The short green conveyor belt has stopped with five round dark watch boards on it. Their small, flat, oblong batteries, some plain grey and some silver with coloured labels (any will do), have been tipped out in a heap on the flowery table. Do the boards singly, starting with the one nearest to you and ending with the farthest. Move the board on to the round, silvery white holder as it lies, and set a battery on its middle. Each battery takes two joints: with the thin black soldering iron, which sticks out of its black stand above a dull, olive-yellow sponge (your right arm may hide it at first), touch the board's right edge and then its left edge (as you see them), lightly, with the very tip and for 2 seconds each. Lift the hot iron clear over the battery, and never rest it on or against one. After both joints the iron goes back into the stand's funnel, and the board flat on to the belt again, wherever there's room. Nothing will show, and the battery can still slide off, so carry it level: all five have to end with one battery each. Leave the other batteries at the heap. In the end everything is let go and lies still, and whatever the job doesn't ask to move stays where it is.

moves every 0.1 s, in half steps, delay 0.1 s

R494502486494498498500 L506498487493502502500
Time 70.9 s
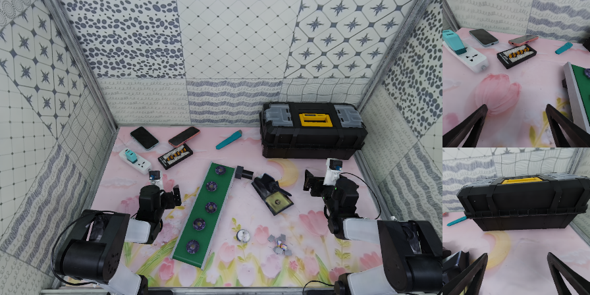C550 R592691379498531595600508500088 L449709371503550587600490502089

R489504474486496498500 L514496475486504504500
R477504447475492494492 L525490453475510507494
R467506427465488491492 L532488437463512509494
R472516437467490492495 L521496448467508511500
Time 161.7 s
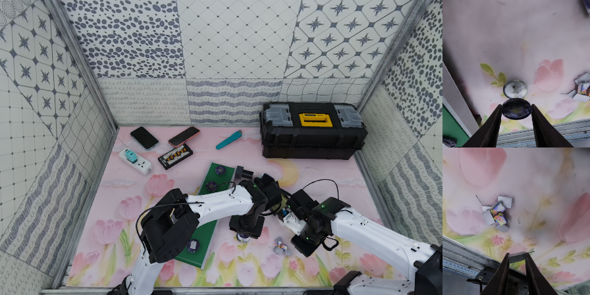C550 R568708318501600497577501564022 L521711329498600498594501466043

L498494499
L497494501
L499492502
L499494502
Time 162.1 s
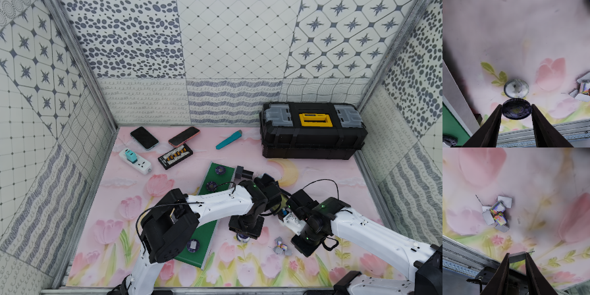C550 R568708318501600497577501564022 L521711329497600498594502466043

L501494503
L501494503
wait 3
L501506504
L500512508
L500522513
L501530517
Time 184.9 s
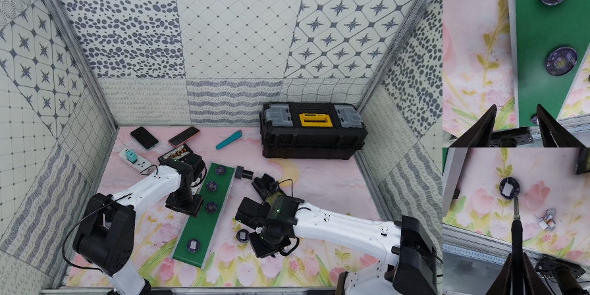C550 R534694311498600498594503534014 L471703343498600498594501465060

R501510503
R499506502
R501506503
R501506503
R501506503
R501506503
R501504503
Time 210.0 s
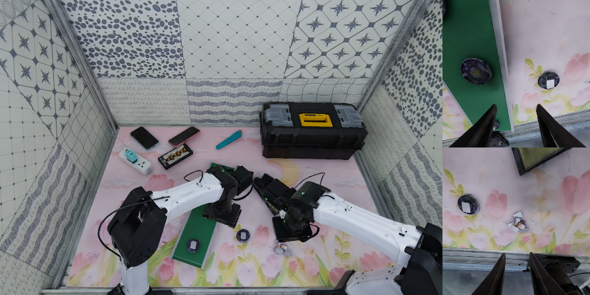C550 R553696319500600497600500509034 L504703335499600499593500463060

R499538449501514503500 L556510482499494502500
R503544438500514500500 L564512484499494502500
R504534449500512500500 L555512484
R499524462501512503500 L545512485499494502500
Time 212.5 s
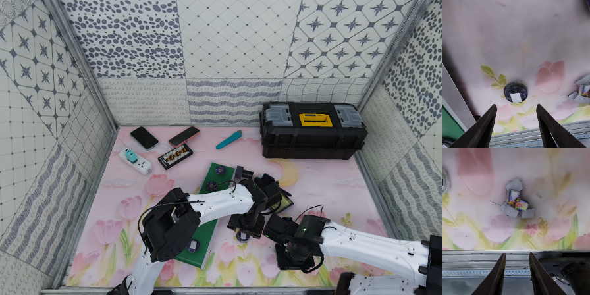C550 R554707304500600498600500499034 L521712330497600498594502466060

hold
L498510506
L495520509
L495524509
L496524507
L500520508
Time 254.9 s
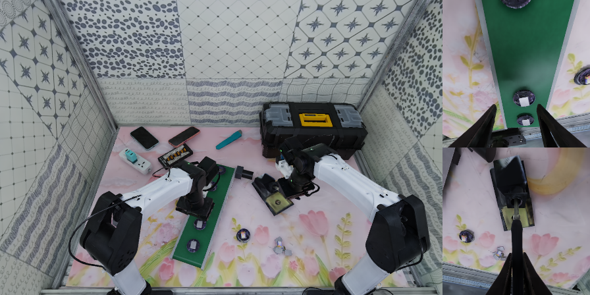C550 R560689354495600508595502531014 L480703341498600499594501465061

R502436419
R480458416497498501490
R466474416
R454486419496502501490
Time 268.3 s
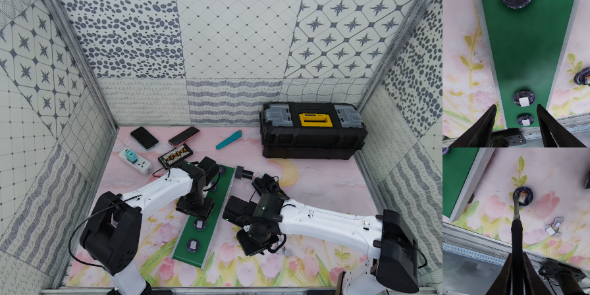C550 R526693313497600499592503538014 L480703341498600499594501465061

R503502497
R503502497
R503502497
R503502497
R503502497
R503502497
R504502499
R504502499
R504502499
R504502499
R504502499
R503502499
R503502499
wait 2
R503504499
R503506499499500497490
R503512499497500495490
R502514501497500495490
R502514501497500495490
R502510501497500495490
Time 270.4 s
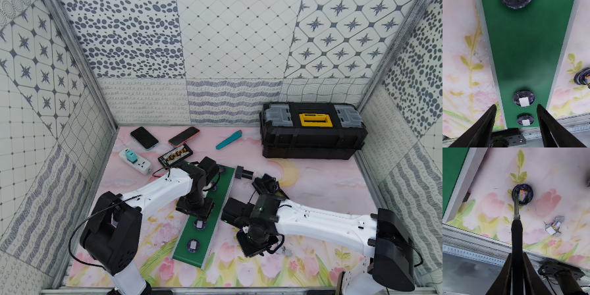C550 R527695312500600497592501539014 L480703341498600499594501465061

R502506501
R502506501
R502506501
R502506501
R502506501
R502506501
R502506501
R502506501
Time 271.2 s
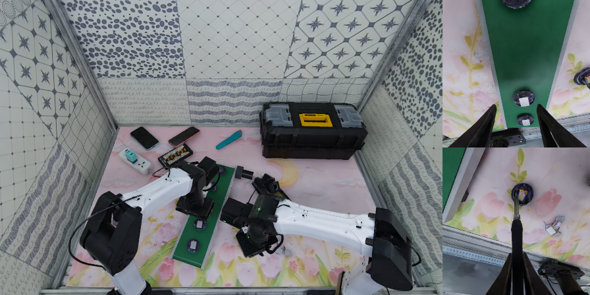C550 R526696312500600497592501539014 L480703341498600499594501465061

R502506501
R502506501
R502506501
R502506501
R502506501
R502506501
R502506501
R502506501
R502506501
R502506501
R502506501
R502506501
R502506501
R502506501
R502506501
R502506501
R502506501
R502506501
R502506501
R502506501
R502506501
R502506501
R483474501
R466442500
R473430500
R490428497
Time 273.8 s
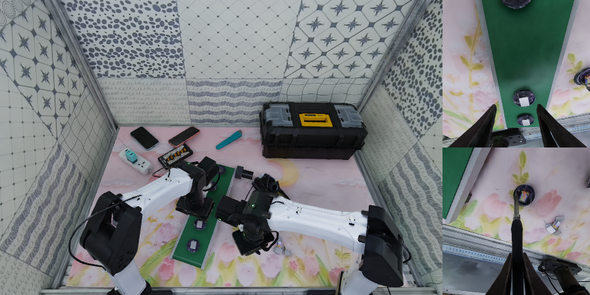C550 R523692313502600496592500539014 L480703341498600499594501465061

R519450493
R525464493
R516470497
R508470500505502506490
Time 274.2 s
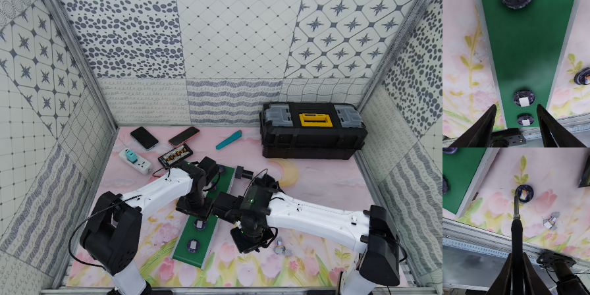C550 R524688312505600494592498539014 L480703341498600499594501465061

R501470503506502508490
R499470504505502510490
R512468514507502511490
R526464525507502511490
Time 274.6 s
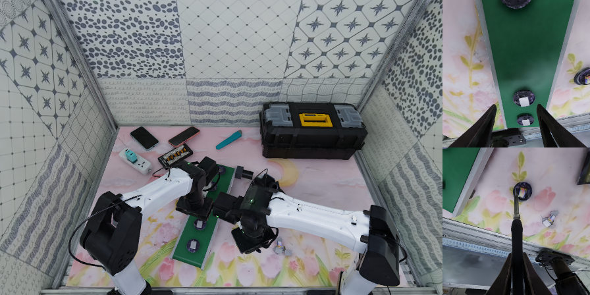C550 R524687312506600494592497539014 L480703341498600499594501465061

R549462538507504511490
R567470548506502506490
R570478545506500502490
R570480543506498502490
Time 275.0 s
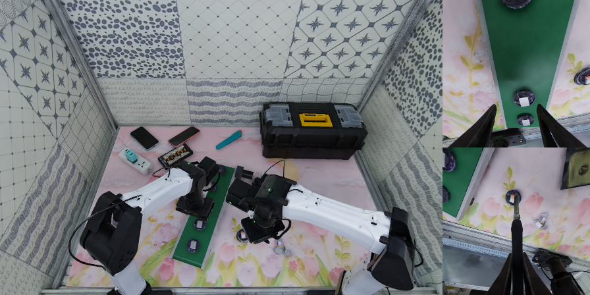C550 R531683318501600497594501534014 L480703341498600499594501465061

R570480543506496502490
R570480543506496502490
R572478546506494502490
R570478545506494502490
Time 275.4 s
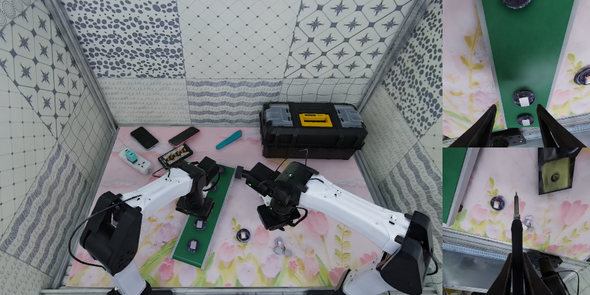C550 R542680326500600499595501530014 L480703341498600499594501465061

R568480543506494502490
R568478543506494502490
R570476545505494504490
R562476543507494504490
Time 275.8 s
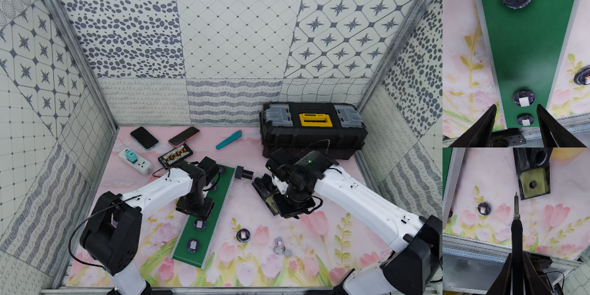C550 R554678334500600499596500528014 L480703341498600499594501465061

R551474539509492505490
R540472534508490507490
R519486533508490507490
R504500535506492506490
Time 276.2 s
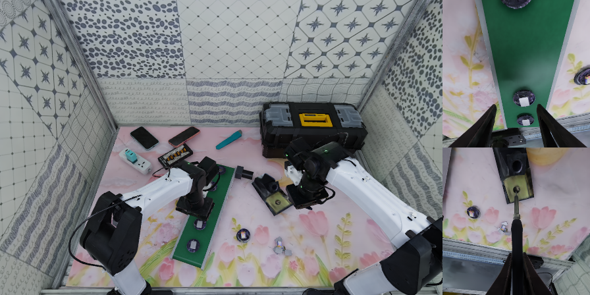C550 R563676340500600500596500526014 L480703341498600499594501465061

R490506526505492506490
R485512529505494506490
R482514530506494506490
R485512529506496506490
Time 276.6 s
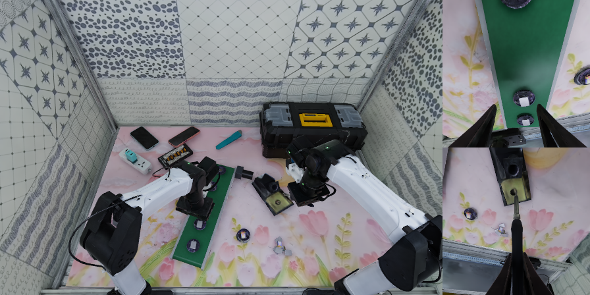C550 R564678342500600500596500528014 L480703341498600499594501465061

R486508523505496506490
R489506515505496506490
R491504514503496505490
R492502512505496506490
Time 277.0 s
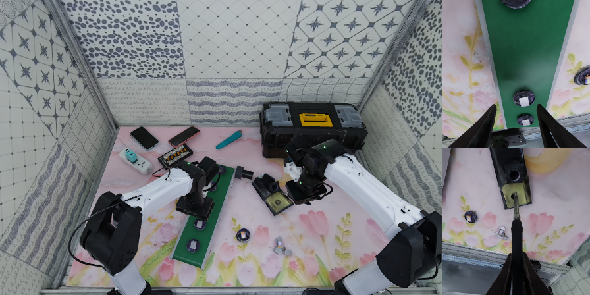C550 R563679344500600501596500529014 L480703341498600499594501465061

R491504514503498505490
R491508516
R490512518
R490512518
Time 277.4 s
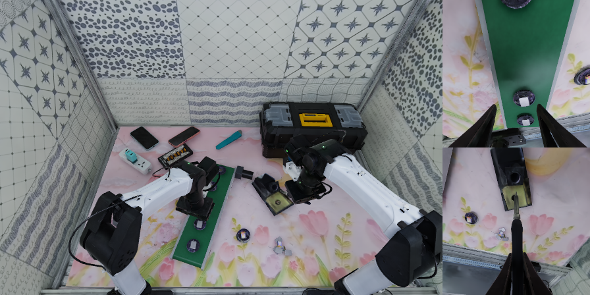C550 R562679345500600502596500529014 L480703341498600499594501465061

R493510517
R493510515
R494508513
R494508513
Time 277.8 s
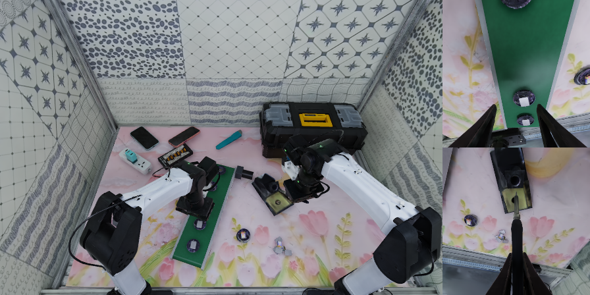C550 R562681346499600502596500529014 L480703341498600499594501465061

R495506509
R496506507
R496504507
R496504505
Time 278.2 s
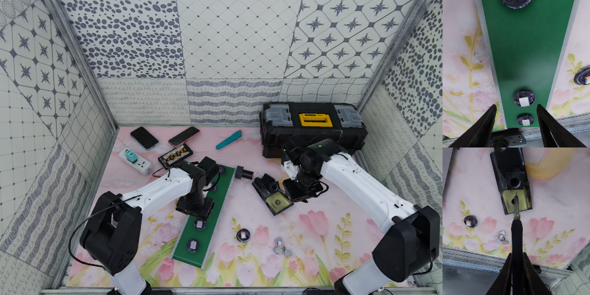C550 R562681347499600502596500529014 L480703341498600499594501465061

R496504505
R496504501
hold
hold
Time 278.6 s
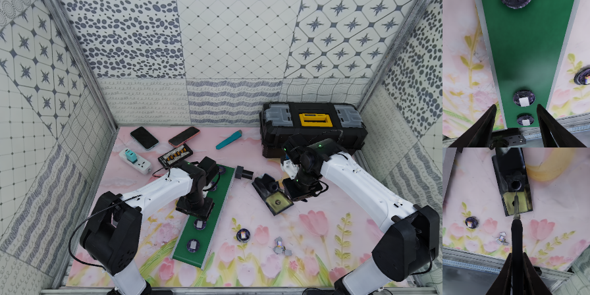C550 R561681348498600503595501530014 L480703341498600499594501465061

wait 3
R499504504
R498508508
R496512511
R496512513
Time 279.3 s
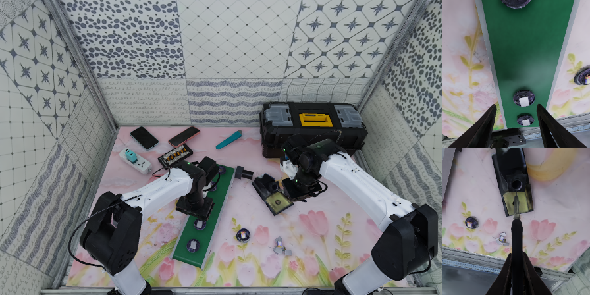C550 R561682348498600502595501530014 L480703341498600499594501465061

R496512513
R496510513
R496512513
R497512516
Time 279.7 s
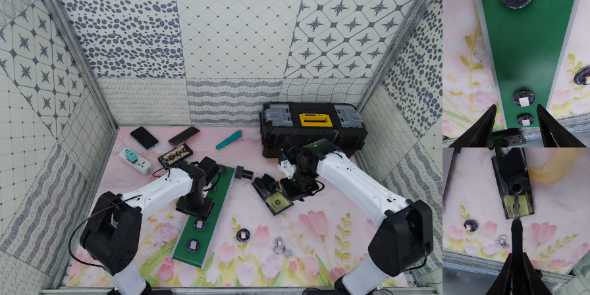C550 R560685350498600502595501530014 L480703341498600499594501465061

R497512516
R497512516
R498506512
R500502508
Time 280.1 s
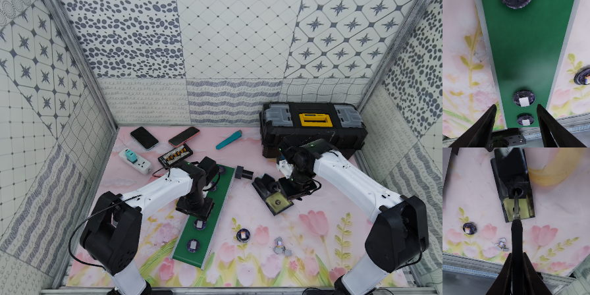C550 R560687352498600502595501530014 L480703341498600499594501465061

R501498504
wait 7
R498502506
R496506511
R496506511
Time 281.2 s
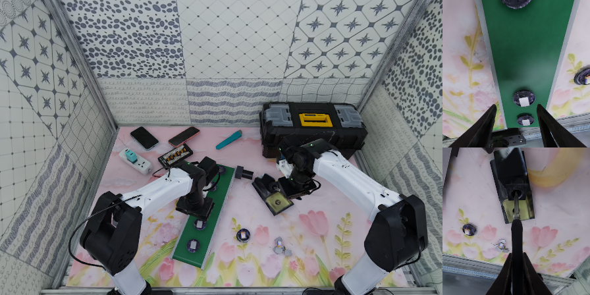C550 R560687352498600502595501530014 L480703341498600499594501465061

R494508513502500501490
R493506515
R494504513
R494506513
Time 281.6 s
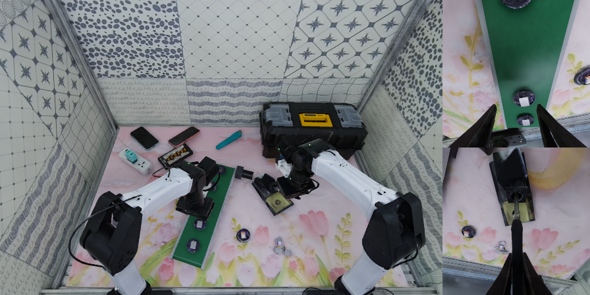C550 R559689354498600502595501530014 L480703341498600499594501465061

R493506515
R496504513
R495506515504500501490
R493506517
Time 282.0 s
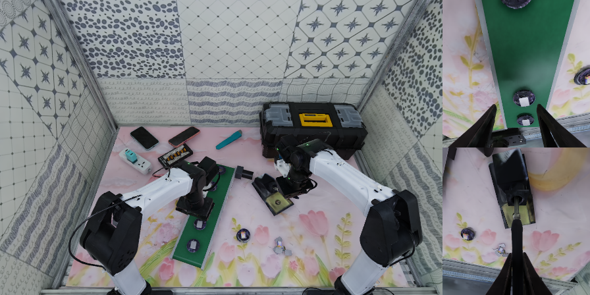C550 R559690355498600502595501530014 L480703341498600499594501465061

R493506515
R493510515
R495510515
R496510513
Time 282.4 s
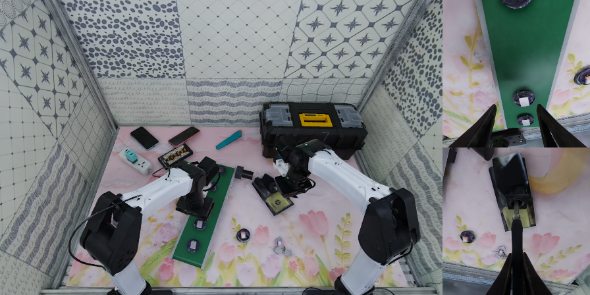C550 R558692356498600503595501530014 L480703341498600499594501465061

R495510515
R493510515
R493510515
R495512515504498501490
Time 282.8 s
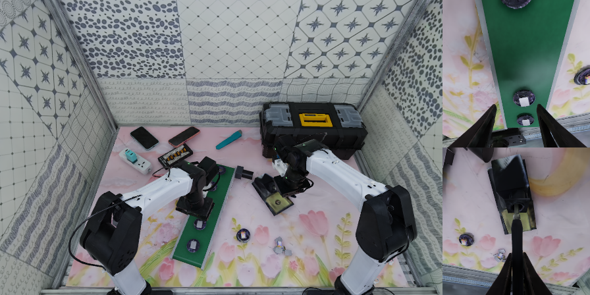C550 R558694358498600503595501530014 L480703341498600499594501465061

R495512515
R496512513
R494516513
R494518513
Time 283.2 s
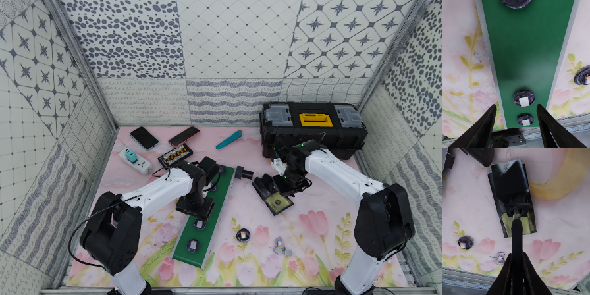C550 R557695360497600504595501530014 L480703341498600499594501465061

R496516513
R496516513
R496516513
R494514511
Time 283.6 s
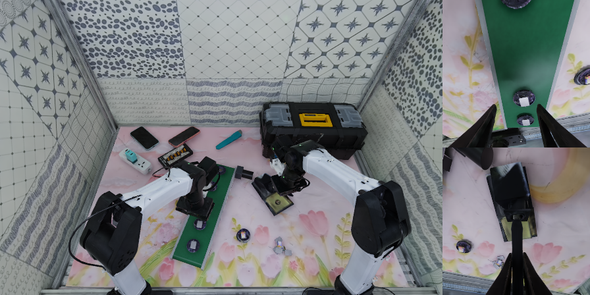C550 R557697361497600504595501531014 L480703341498600499594501465061

R496508507
R496504505
R497502503
hold
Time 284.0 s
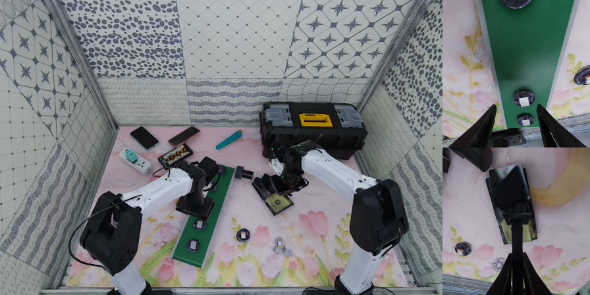C550 R556698362497600504595501531014 L480703341498600499594501465061

hold
hold
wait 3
R500498500500500500521
R500498500500500500521
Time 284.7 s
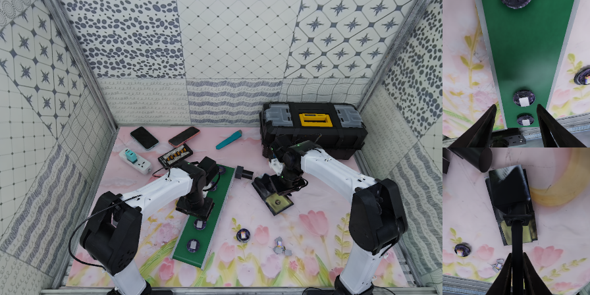C550 R556699363497600504595501531015 L480703341498600499594501465061

R500498500500500500517
hold
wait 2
R501486498
R501470498
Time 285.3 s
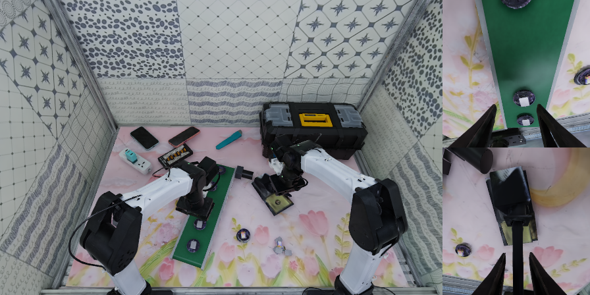C550 R556698363497600505595501531033 L480703341498600499594501465061

R497454497
R495444494498502499500
R490432486496506499500
R485422481494508498500
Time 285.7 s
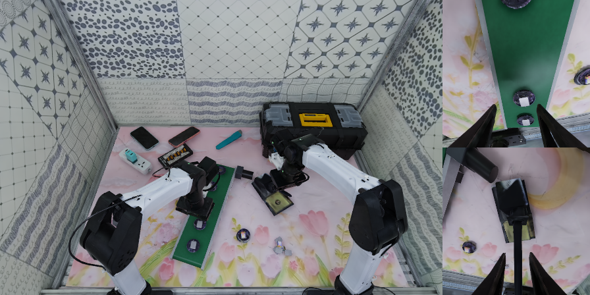C550 R555691365496600507595502530033 L480703341498600499594501465061

R481424475493510496500
R476432455489512494500
R479440441485516493500
R484446432483518493500
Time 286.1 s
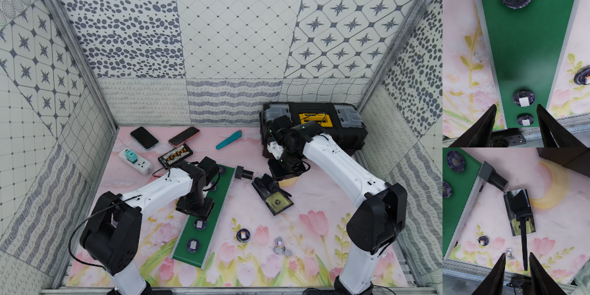C550 R550677364494599508596503528033 L480703341498600499594501465061

R494478420485518493500
R505512411487520494500
R511536399489520494500
R510516430499516497500
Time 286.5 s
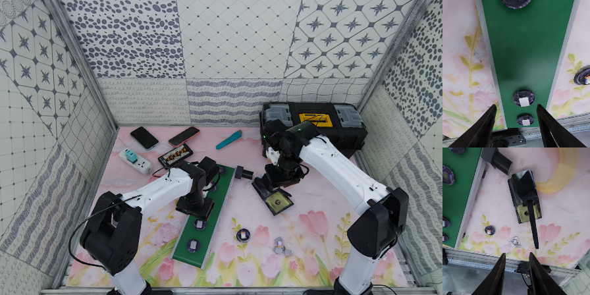C550 R548676352498600500598502522033 L480703341498600499594501465061

R503514444506514502500 L512500495
R504526449508514502500 L523500493
R507544431504514501500 L534500492
R505532449504512501500 L529500494
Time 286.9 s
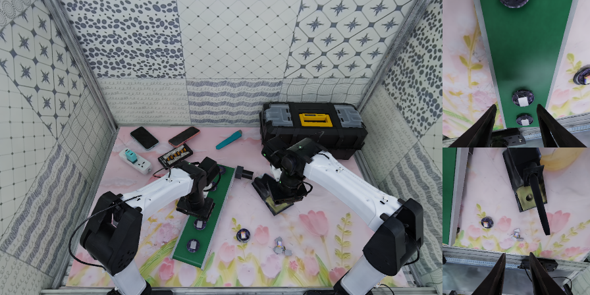C550 R550681341499600498599501517033 L481703340498600499594501465061

R502528454506512502500 L545500491
R503534451507514504500 L561500488
R505546432506514502500 L577500480
R506532447506512502500 L559500485
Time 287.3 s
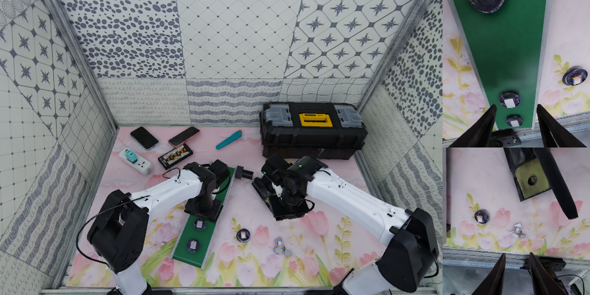C550 R551688332500600497599500513033 L489703339499600499593501463061

R502530453505512504500 L555500484497492501500
R503538451505514504500 L560502481497492501500
R506548433504514501500 L574502479497492501500
R505536449504512501500 L559504479
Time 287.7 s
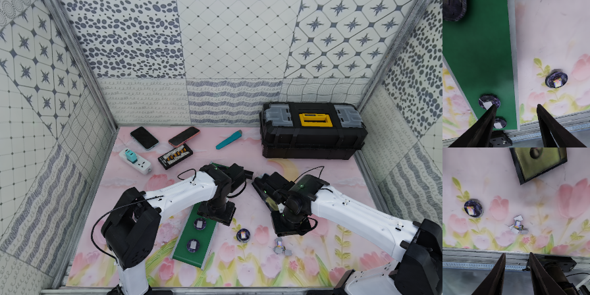C550 R552694322500600497600500510033 L499703336499600499593501464061

R505534451503514503500 L559508479497494501500
R504538449503516503500 L561512479497494501500
R507546437501514503500 L567514479
R505536449501514503500 L557512478
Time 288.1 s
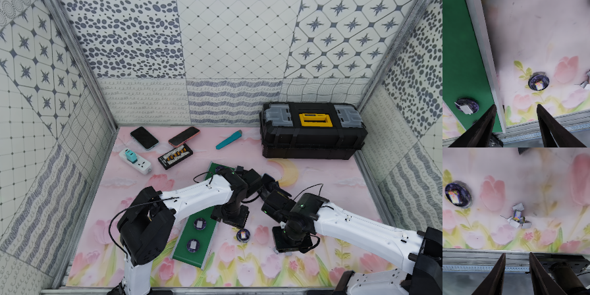C550 R553700313501600496600500507033 L510704334499600499593501464061

R504526466503514503500 L546514481
R501520475505512504500 L536514486497494501500
R503518476504510501500 L533516487
R507516479504508501500 L531516487
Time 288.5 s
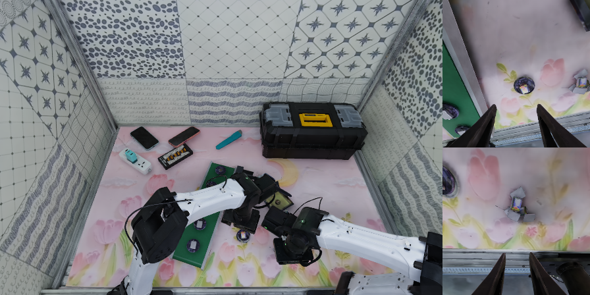C550 R553705307500600496600500503033 L517706332499600499594501465061

R507514483502508501500 L527512488
R507510490502506501500 L518514491
R506506494 L511516493
R506504494 L508520494
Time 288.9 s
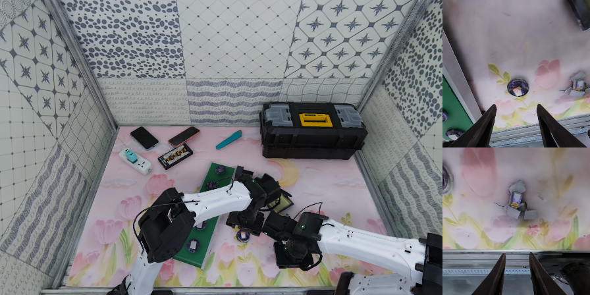C550 R553706305499600496600501501033 L520708331498600499594501465061

R508504494 L506522494
R509504492 L504524493
R508502494 L500528492
R505502497 L501526490
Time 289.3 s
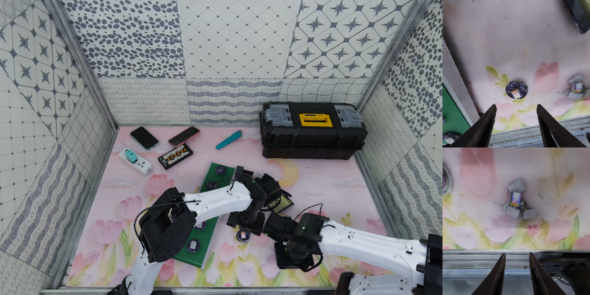C550 R553707305499600497600501500033 L521709331499600499594501466061

L499522489
L500518492
L499516491
L499516489
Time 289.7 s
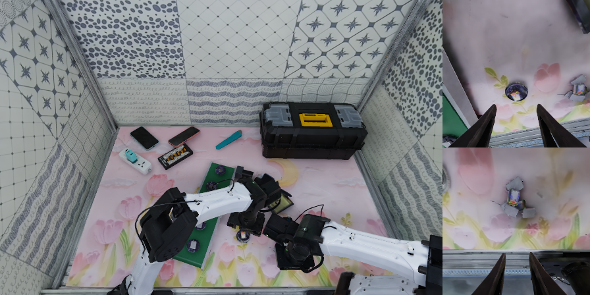C550 R554707304499600497600501499033 L521710331499600499594501466061

L499516489
L499514491
L500508494
hold
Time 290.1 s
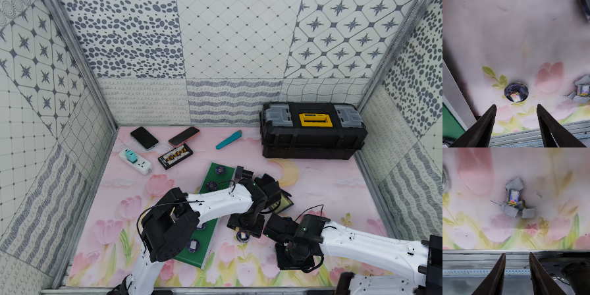C550 R554707304499600497600501499033 L521712330498600498594501466061

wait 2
L500510506
L499520510
L498524514
L496526511
